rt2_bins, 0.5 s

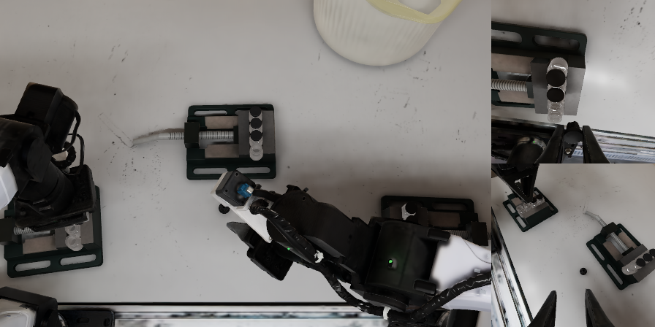R 142 13 160, 39 65 -65, 86 -52 0, 27. L 160 252 97, -7 -6 -100, 24 -97 4, 17. Camera -34 3 878, 33 1 -94, 0 -100 -1

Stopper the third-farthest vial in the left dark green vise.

0 128 128 128 128 128 128 180 126 135 119 133 122 117 255
